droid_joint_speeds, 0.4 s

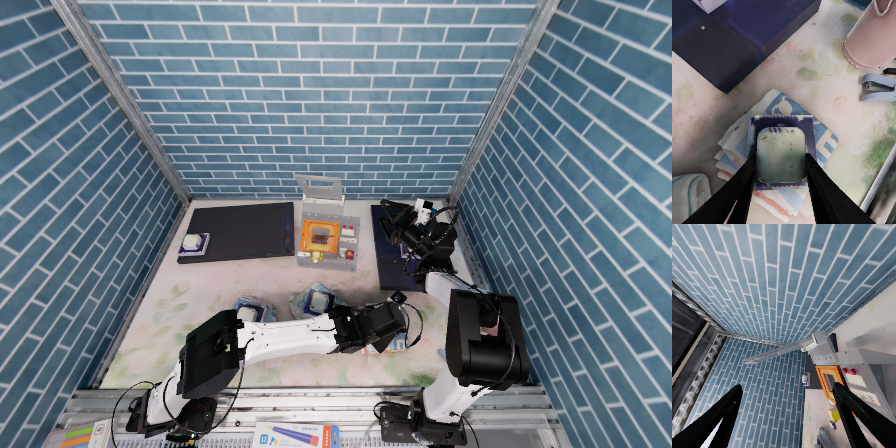R joints -4 101 52 55 -47 82, 472 -218 257, 73 67 8, 19 -10 -98, 93. L joints -71 130 101 -26 -13 -20, 219 -224 67, 39 -46 -80, -74 -68 3, 51. Camera -30 -91 800, 64 1 -77, 3 -100 1

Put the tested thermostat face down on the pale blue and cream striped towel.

[0.00, 0.00, 0.00, 0.00, 0.00, 0.00, 0.00, 0.00, -0.02, 0.00, 0.04, 0.01, 0.02, 0.21]
